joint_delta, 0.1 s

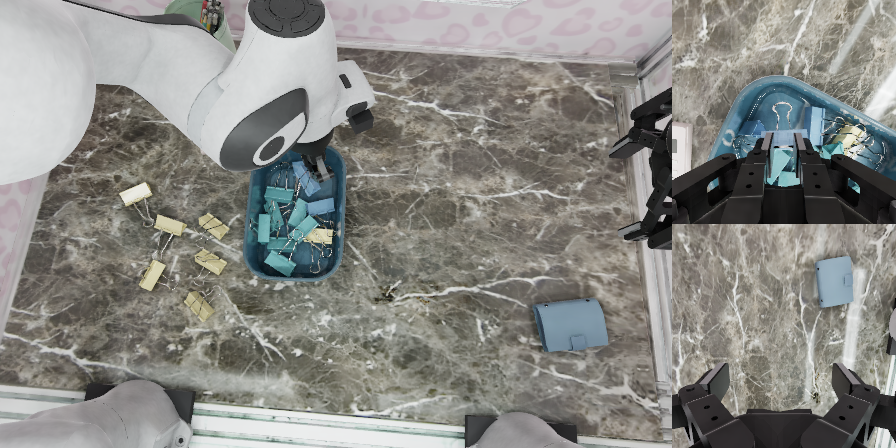R joints 1 -40 -1 -153 0 113 44, 335 -305 313, 1 1 -100, -100 -2 -1, 85. L joints 11 13 -39 -138 12 147 -22, 430 57 109, -1 -2 -100, -87 -49 2, 17. Camera 147 -3 754, 28 2 -96, 8 -100 0

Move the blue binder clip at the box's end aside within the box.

L464532530509565518432483
